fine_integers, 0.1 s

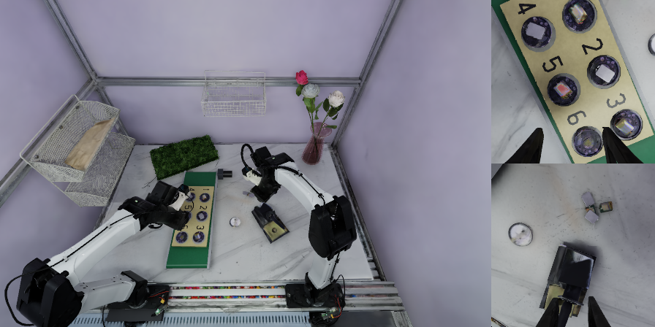R 326 -132 139, 12 13 -98, 72 -70 -1, 27. L 247 186 122, 35 -17 -92, -44 -90 -1, 57. Camera -126 -59 897, 63 -1 -77, -1 -100 0
32562,-13212,13876,-28162,-11853,-2422,2733,24675,18561,12168,29213,-6818,5958,5678

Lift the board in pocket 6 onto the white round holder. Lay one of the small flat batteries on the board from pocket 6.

35729,-10932,12235,-26568,-13981,-3046,2726,21337,18539,11838,28900,-7665,5901,5758
